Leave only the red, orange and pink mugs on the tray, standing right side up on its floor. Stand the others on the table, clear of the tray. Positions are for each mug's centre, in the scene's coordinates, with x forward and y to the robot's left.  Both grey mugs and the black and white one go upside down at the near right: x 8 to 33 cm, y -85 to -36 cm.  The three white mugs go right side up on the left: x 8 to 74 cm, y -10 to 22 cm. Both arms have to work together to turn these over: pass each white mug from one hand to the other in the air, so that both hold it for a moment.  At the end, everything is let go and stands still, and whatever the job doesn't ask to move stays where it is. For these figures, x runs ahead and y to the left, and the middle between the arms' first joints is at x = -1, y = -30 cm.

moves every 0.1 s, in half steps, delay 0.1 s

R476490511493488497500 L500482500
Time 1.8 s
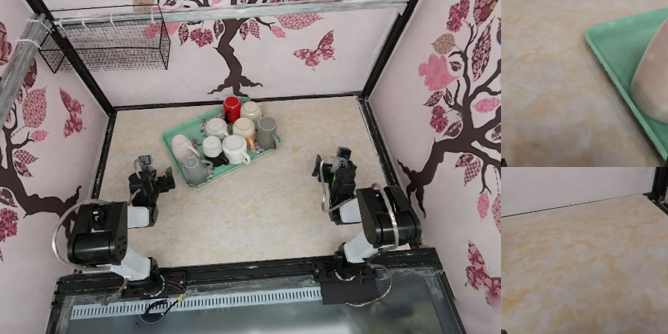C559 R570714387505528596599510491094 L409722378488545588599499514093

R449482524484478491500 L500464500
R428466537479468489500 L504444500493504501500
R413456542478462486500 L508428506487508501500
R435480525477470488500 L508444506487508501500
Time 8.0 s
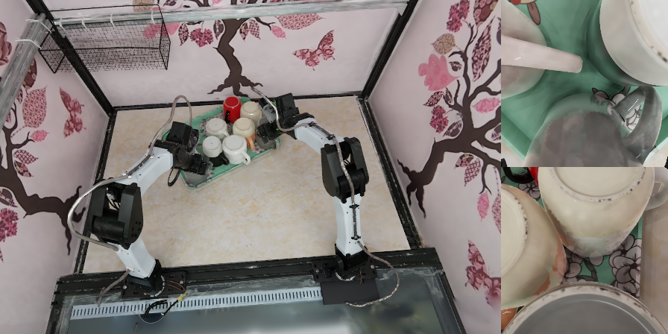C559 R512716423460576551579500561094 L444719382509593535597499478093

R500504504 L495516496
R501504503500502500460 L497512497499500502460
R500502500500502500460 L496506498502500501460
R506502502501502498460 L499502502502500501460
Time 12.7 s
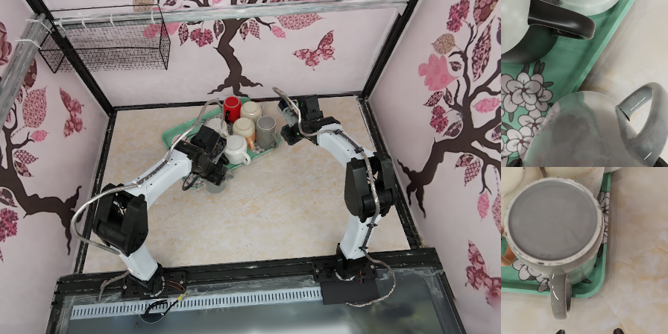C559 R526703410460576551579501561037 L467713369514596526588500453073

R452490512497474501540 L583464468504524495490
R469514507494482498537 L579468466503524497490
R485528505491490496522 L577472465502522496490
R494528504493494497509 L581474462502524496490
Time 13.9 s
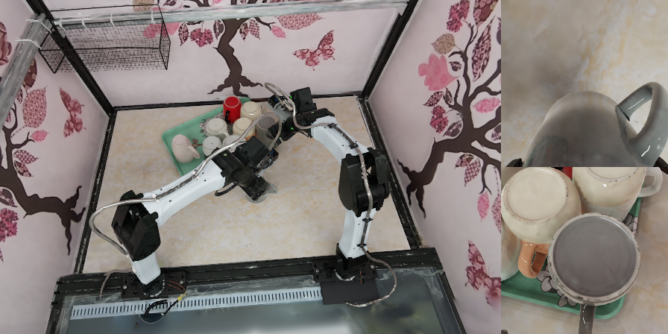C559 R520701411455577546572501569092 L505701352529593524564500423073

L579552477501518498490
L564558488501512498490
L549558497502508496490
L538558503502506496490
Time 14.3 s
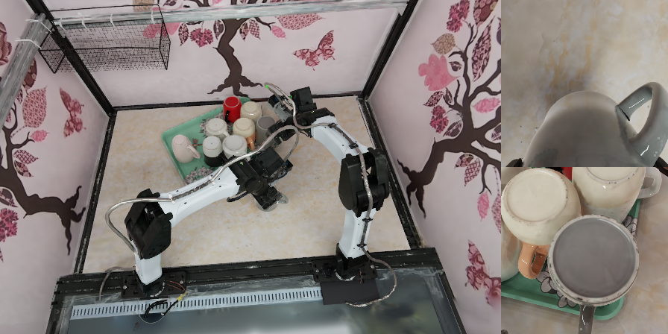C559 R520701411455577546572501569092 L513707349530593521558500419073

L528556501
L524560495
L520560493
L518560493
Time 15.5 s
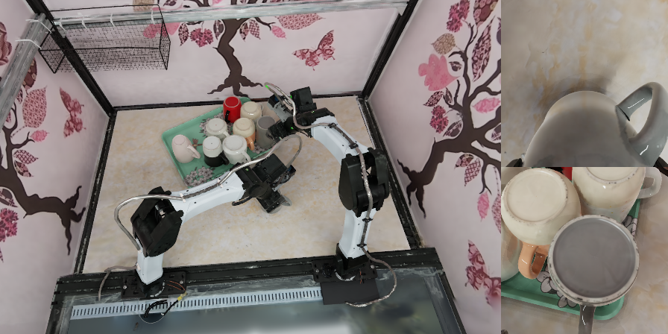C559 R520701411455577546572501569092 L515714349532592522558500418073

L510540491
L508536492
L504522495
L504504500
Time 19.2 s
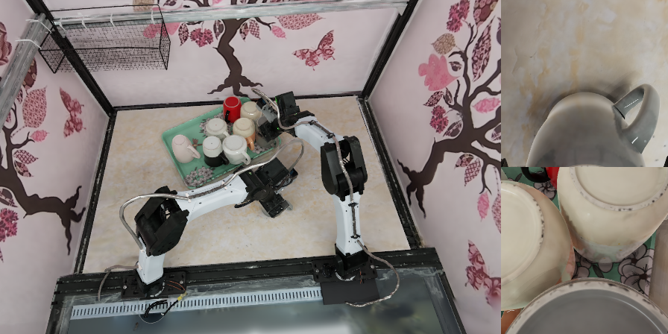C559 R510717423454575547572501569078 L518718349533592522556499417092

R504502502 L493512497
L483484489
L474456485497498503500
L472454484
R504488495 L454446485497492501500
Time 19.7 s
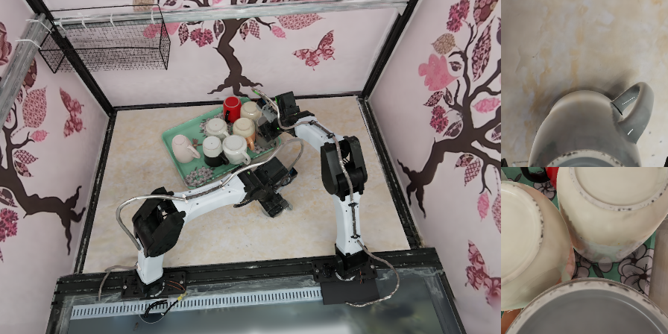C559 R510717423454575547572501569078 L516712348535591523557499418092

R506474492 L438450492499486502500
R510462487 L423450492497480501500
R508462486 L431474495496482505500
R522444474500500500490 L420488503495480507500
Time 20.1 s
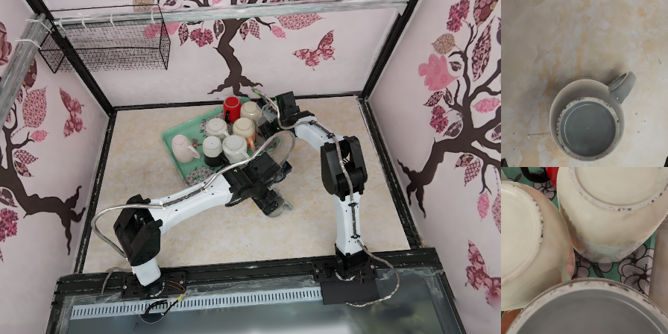C559 R510717423454575547572501569078 L511701346538588527561498421092

R535424463 L411500506494480508500
R548408453500502500490 L395500508494478508500
R542408461 L417498506497482507500
R553420451504502502490 L421494508498482504500
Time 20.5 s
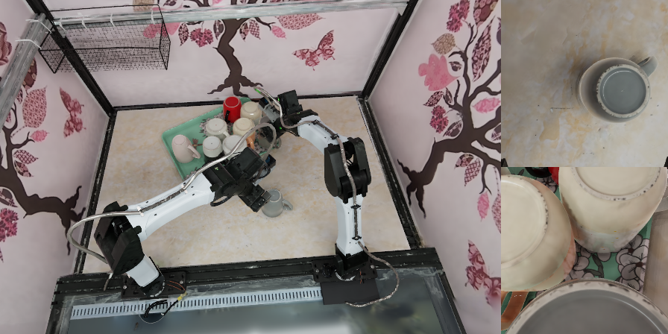C559 R515711419456578546574502568078 L498696348537588531568497427092

R559432447506502502490 L416500508496482505500
R568434437507502503490 L400502512496478505500
R550426458511500505490 L421504508496482505500
R546422463517500507490 L424502505497486503500
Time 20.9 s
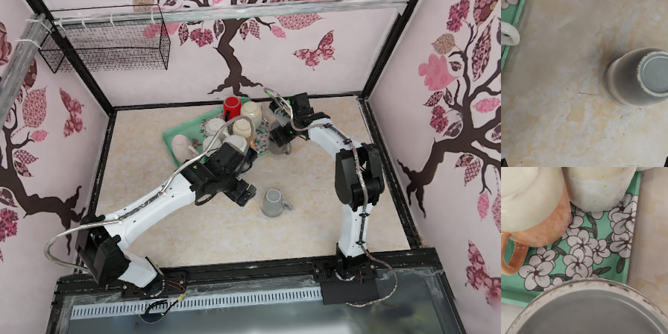C559 R526710411460580544576502565078 L487692350535586537575497434092

R548428459516498509490 L422504504495484502500
R556440443514498508490 L405504510495482502500
R543440460514498508490 L425506503494486504500
R541442463516498509490 L428504500494490504500
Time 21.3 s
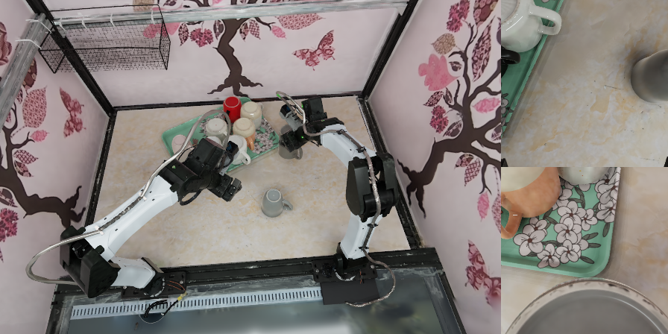C559 R534708404462581545578502562078 L476688353533584542582496443092

R539444458517496511490 L426506501492490503500
R551452446515496511490 L409506505492486503500
R539450460515496511490 L428510500492490503500
R537448463518494510490 L434508496492492503500
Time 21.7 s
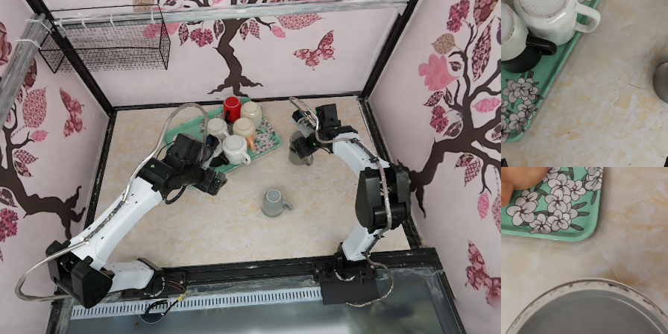C559 R544707397464580547580501560078 L464684356531583547587495451092

R536452456516492509490 L430508497491492501500
R547460444513494510490 L412504502491488501500
R536458456513494510490 L434508498493492501500
R534460456513494510490 L439506496493494501500
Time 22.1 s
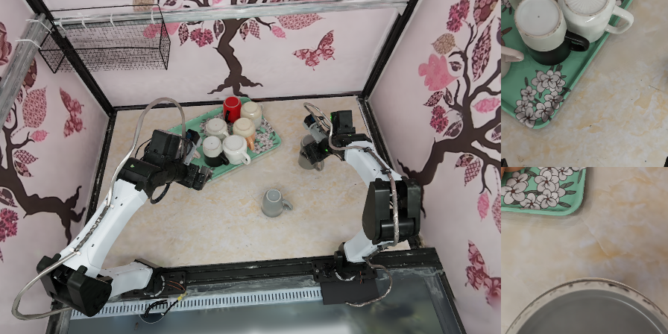C559 R553706391464580549582501558078 L452681357528582550591494459092

R534466449511492509490 L437504500492494499500
R544470436510494508490 L420498503493490497500
R532470449510494508490 L438498502494494498500
R530472450510492508490 L445488503497496497500
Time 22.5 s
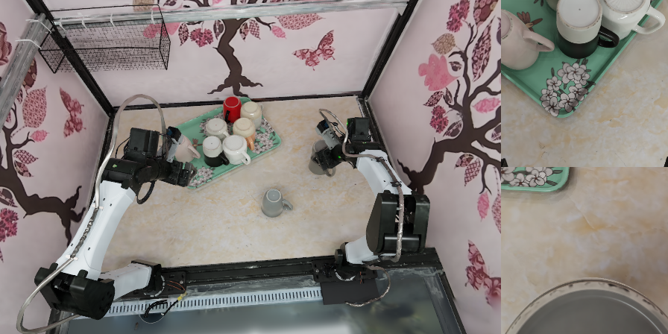C559 R562705385466579551583500555078 L441680359525582552594492467092

R529476447511490509490 L441482506499496497500
R542482437509492510490 L424476509500490496500
R527480446510492508490 L444484505497494497500
R522488448510490508490 L477498499
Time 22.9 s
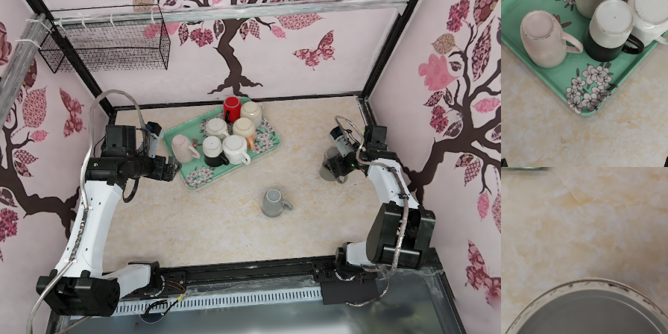C559 R572706378467579552585500553078 L430675360522580556596491475092

R522498447510488508490 L500510496493508497500
R526504444509490510490 L503514497492508499500
R518514453507490509490 L503514499494506500500
R496516468510486508490 L500514500494504500500
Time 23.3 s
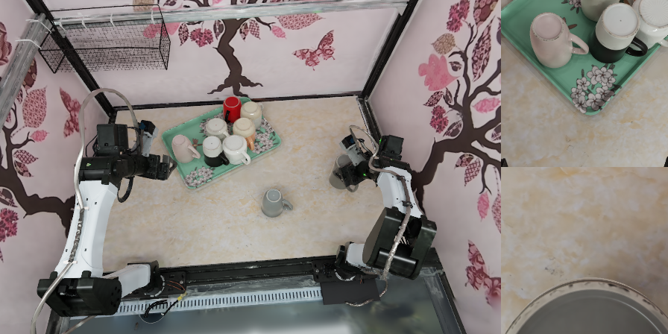C559 R579709372468579552585500552078 L430675360523580556596490474092

R483516478511486511490 L500514500494504500500
R483508489513488510490 L500512500494504500500
R485502494513490510490 L499510502
R486500498513492510490 L497504501
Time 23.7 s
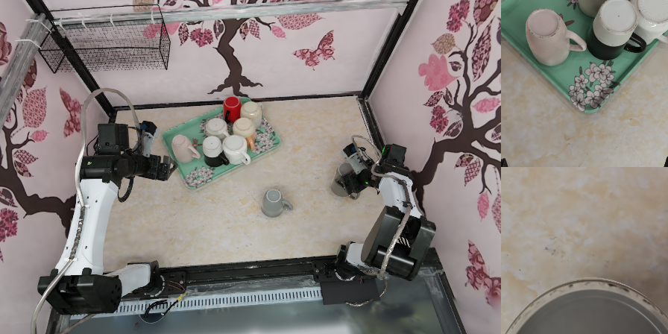C559 R580714369467579551584500554078 L430677360525581553595489472092

R484502497512492512490
R484506497511492511490
R484506497508492512490
R484504497509492510490
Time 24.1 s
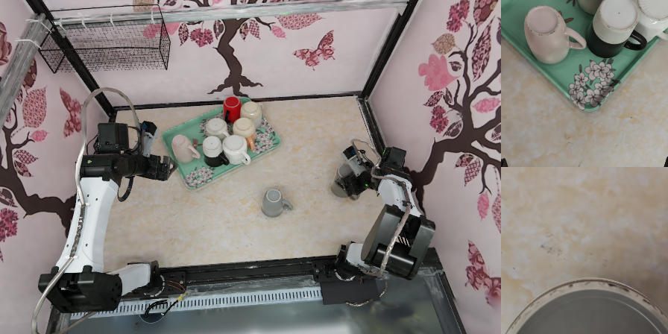C559 R580717369467579552584499555078 L430676360525581553595489472092

R484502496509494510490
R481500494508494512490
R482500492506494511490
R480500490504494510490
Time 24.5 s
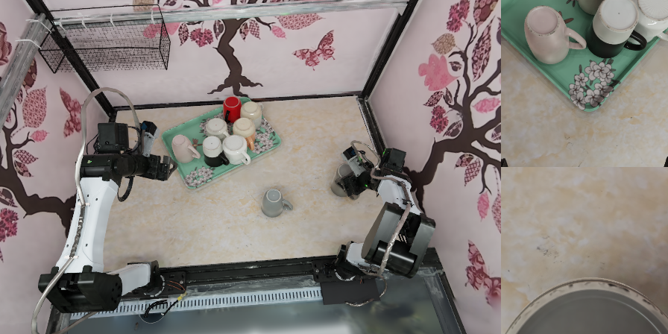C559 R580717369466577554583498555078 L430676360525581553595489472092

R481500488504494512490
R481500488502494512490
R481500488502494512490
R481498488501496509490
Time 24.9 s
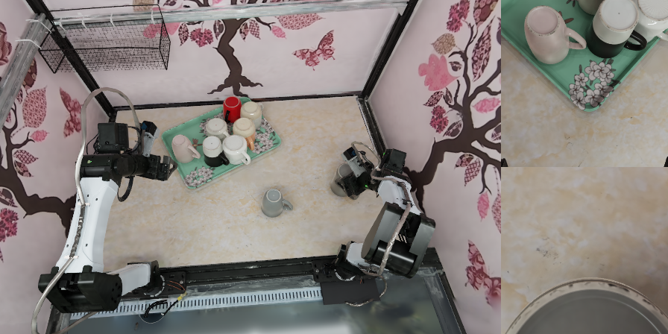C559 R580717369464576554583498556078 L430676360525581553595489472092

R485498489501496509490
R489498491500498506490
R492498492
R496498494
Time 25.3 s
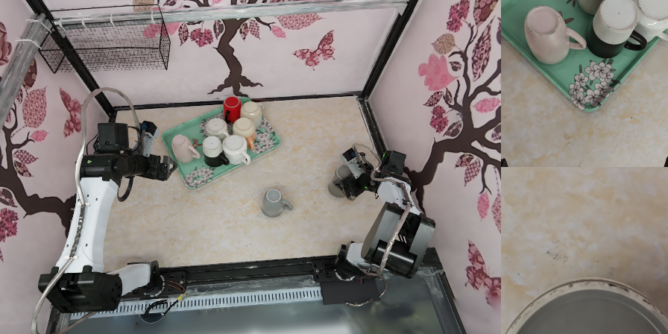C559 R578718368461575554582501557078 L430676360525581553595489472092

R497496497
hold
hold
hold
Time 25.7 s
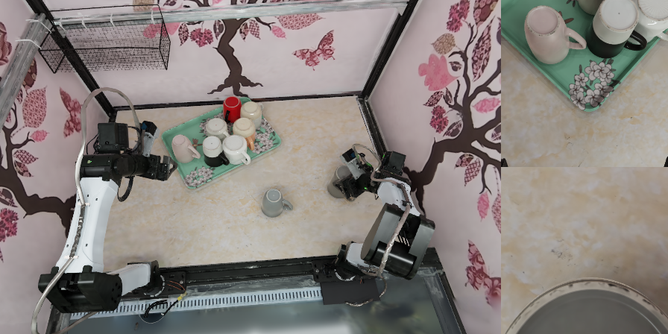C559 R578717368461575553582501558078 L430676360525581553595489472092

R501498503
R503498503
R501498503
R503498503
R503498503
R501498503
R501498503501500498516
R501498503501500498516
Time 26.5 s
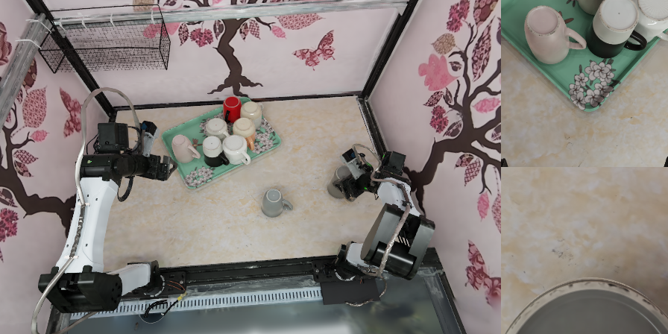C559 R578717368461575553582502557078 L430676360525581553595489472092

R503498503501500498515
R503500503
R504502502
R504502502
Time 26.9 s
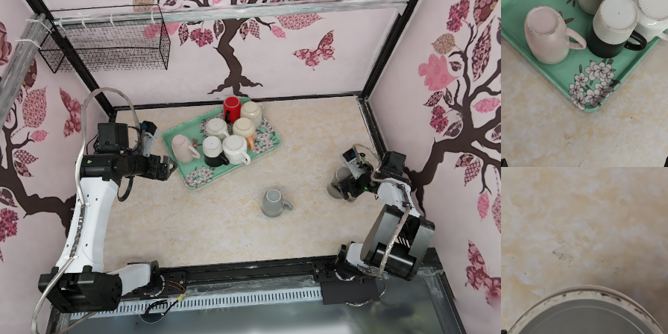C559 R578717368461575554582501557093 L430676360525581553595489472092

R504472502
R503442503
R473418508
R443412506496496498500
R417446502489496500500
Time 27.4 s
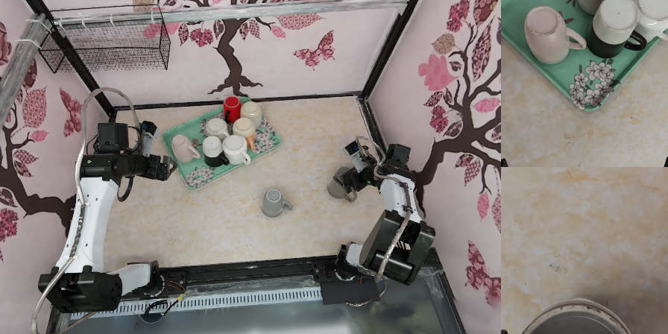C559 R574704371460572557580498560093 L430676360525581553595489472092

R419480503486500498500
R427504504484506497500
R433510511487508495491
R435506520492510494491
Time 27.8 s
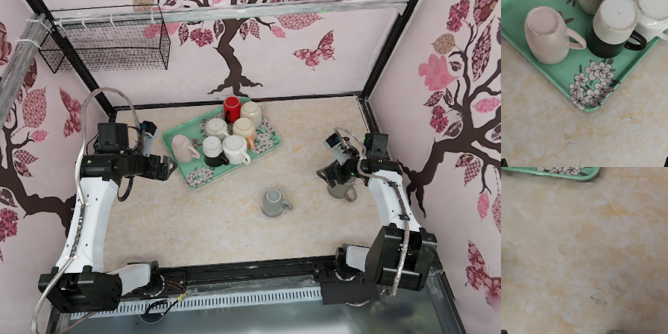C559 R556701371455575549576503565087 L430676360525581553595489472092

R438504528497510492495
R437506536499510493489
R435508540500510494489
R435508542501510492493
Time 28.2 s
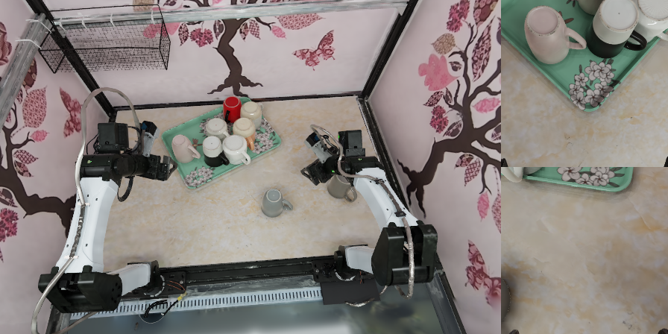C559 R544702372455577545574504567074 L430676360525581553595489472092

R434504544503510493488
R433502546505510493489
R433502546505510493494
R429502544505508493488
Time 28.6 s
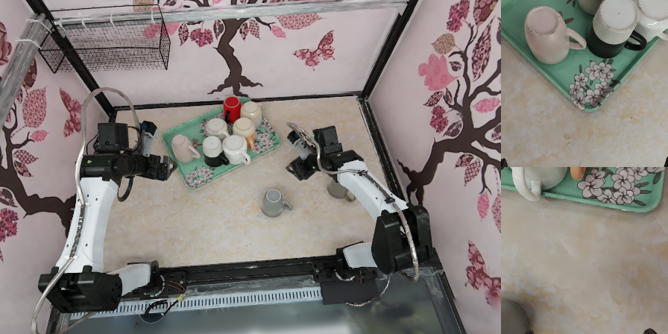C559 R529704376456579543573504568060 L430676360525581553595489472092

R428502543507508494488
R428502543507508494494
R428502543506508496493
R427502545506508496493
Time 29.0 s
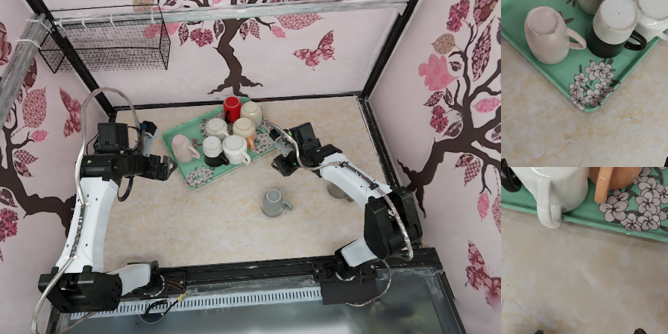C559 R517705379456580541572504569049 L430676360525581553595489472092

R430502542506506496495
R453500534506506496500
R463502532507506494500
R468502530507508494500
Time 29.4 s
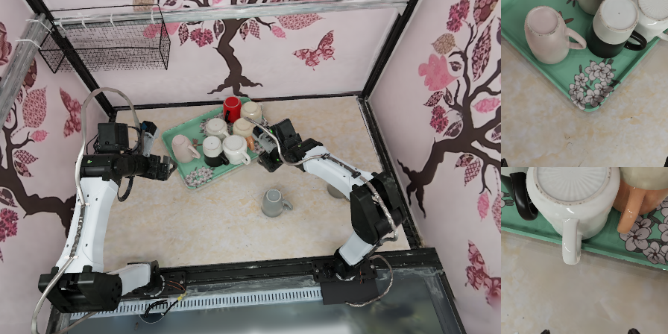C559 R507705382456580541571504570044 L430676360525581553595489472092

R466504529507506494500
R468506524504504495500
R478506521504506495500
R484504522504506495500
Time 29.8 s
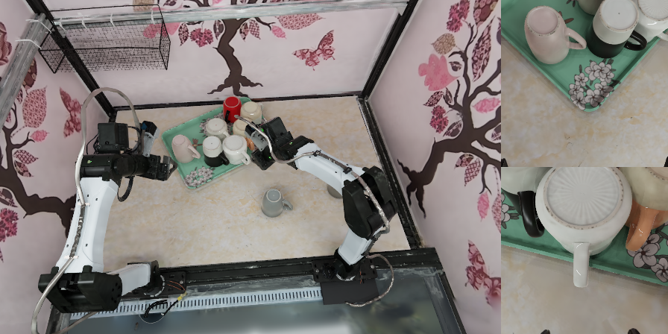C559 R501705384456580541571503570044 L430676360525581553595489472092

R486506518504506495500
R486508518505504493500
R487508516503504493500
R487508516505504493500
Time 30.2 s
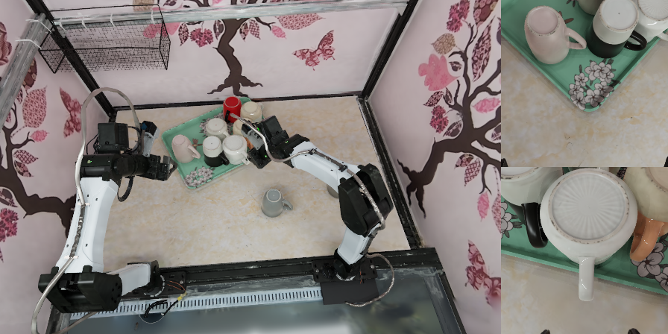C559 R498705385456580541571503570044 L430676360525581553595489472092

R494508515504504495500
R499508513502506494500
R501508513504506495500
R501508513504506495500
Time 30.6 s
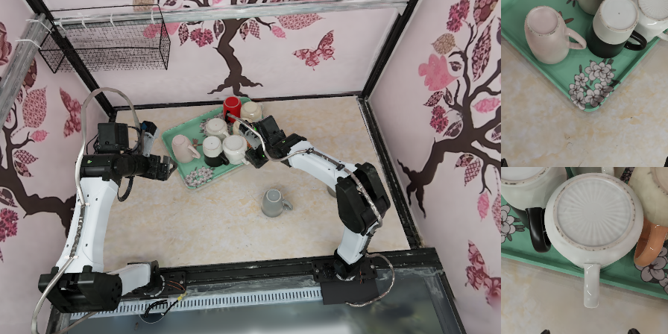C559 R497705385456580541571503570044 L430676360525581553595489472092

R504508512505504493500
R503508514505504493500
R502506512504504495500
R501502509
